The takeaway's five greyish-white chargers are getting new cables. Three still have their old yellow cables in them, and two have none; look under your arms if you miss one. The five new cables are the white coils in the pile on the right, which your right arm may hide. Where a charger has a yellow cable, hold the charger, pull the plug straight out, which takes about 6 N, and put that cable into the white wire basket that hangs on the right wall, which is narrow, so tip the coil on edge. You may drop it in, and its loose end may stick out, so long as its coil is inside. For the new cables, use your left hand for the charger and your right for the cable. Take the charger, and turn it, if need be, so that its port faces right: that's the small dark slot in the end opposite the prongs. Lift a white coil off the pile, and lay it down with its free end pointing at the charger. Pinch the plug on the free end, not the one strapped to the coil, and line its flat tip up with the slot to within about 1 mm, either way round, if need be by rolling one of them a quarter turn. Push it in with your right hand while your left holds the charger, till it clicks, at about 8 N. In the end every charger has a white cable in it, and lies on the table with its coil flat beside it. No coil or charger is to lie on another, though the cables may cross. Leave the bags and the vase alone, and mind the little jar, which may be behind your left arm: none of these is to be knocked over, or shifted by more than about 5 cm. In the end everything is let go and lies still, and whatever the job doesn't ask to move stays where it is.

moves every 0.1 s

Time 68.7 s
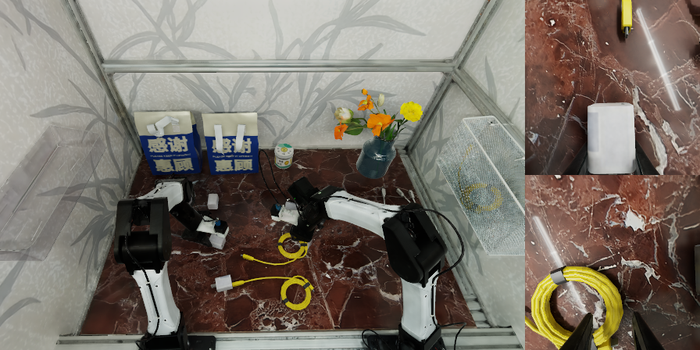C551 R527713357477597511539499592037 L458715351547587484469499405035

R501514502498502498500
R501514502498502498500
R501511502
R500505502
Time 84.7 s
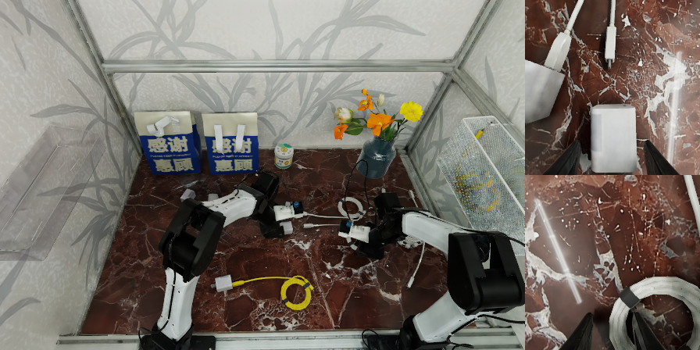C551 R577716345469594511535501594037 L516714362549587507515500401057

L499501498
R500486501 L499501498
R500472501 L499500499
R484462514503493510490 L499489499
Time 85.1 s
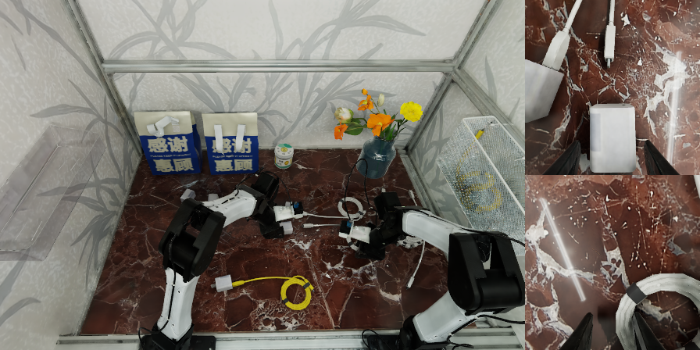C551 R577714344468595508534504594035 L516714361549587507515499401057

R467455527506486520490 L499478499
R447463539507477534494 L499473500502500488500
R433476542505470543500 L501467503506499475500
R428490540503467546500 L501468504509499462500
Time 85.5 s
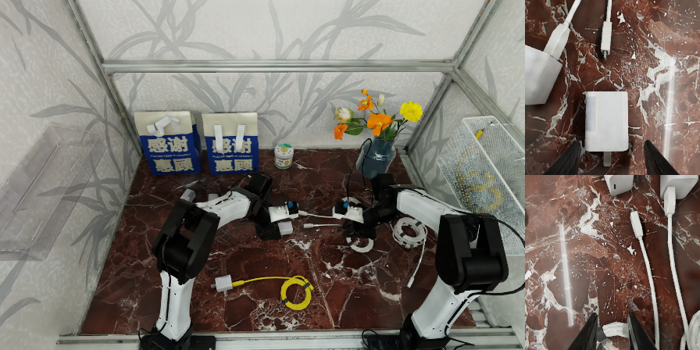C551 R563706357441580502513507599028 L512713359556583506518495402057

R426492537505467548500 L506470506511499454500
R438494523506475538500 L514470509513501457500
R452496510506483528500 L519467511514502462500
R473492499504491517500 L521462514514503473500
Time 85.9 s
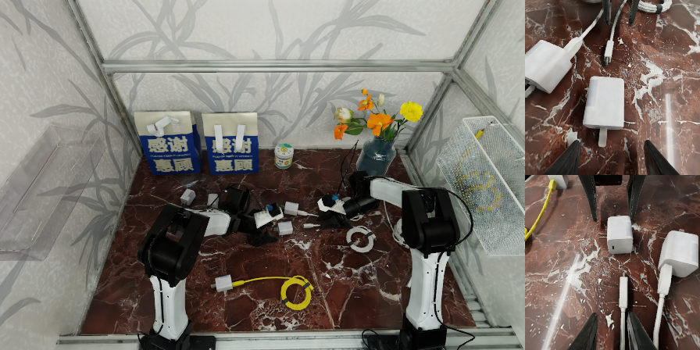C551 R546709365419556486487505599028 L511713359579559512521492403057

R485489501503496510500 L517466513512504481500
R492489504503498506500 L512474509509503489500
R494492503502499504500 L508481505506503493500
R495493503 L506486503504502495500
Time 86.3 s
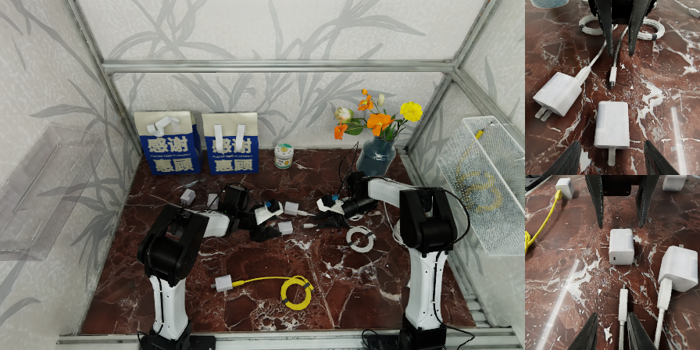C551 R544708365416552486485502599028 L514708361585550515519497402057

R496495502 L505488502503502496500
R497496502 L504490502503501497500
R497497501 L503492501502501498500
R498499500 L502494501
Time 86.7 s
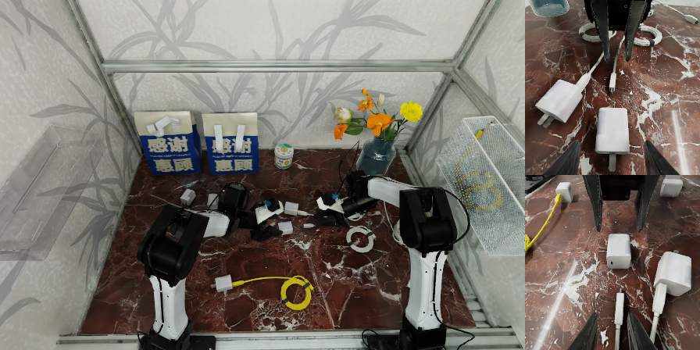C551 R543707366415551486484500599028 L515706361587548515518498402057

L501495501
L501496501
L500496501
L500497501
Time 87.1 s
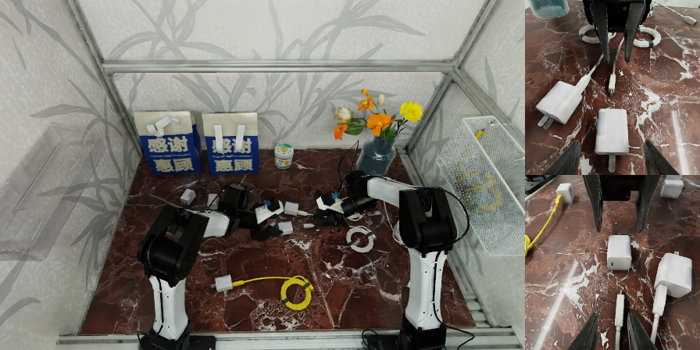C551 R543706366415551486484501599028 L515706361587547515518498402057

L500497501
hold
hold
hold
